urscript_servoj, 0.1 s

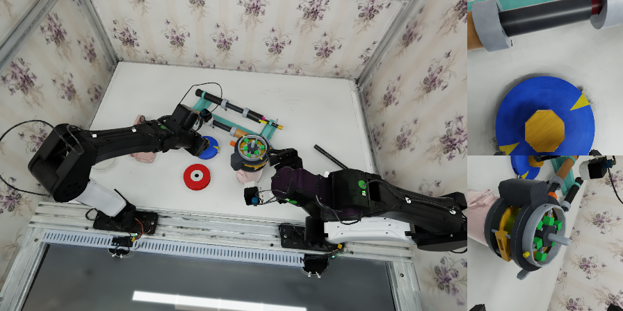R joints 86 45 59 -66 42 -49, 117 -135 266, 71 42 -57, 49 29 82, 76. L joints -35 84 45 -16 1 0, 293 98 75, 47 -33 -82, -58 -82 1, 52. Camera -188 -47 839, 50 3 -87, 9 -100 2
servoj([1.4924, 0.7884, 1.0254, -1.1562, 0.7308, -0.8574]) # right
rq_move(24) # right
servoj([-0.6115, 1.4680, 0.7809, -0.2725, 0.0091, -0.0063]) # left
rq_move(97) # left

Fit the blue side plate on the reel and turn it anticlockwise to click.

rq_move(23) # right
servoj([-0.6121, 1.4723, 0.7774, -0.2687, 0.0041, -0.0071]) # left
rq_move(95) # left
